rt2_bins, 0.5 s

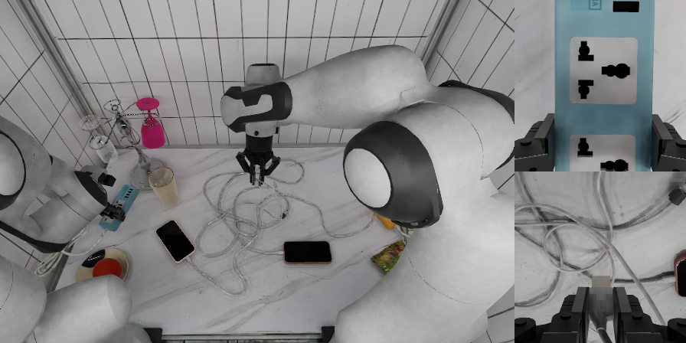R 424 -48 200, -34 5 -94, -21 -98 2, 14. L 370 414 86, 20 -6 -98, -26 -96 1, 47. Camera -111 -49 892, 63 0 -78, -1 -100 -1

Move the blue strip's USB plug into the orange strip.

0 138 82 126 128 127 151 254 142 153 126 128 128 160 232
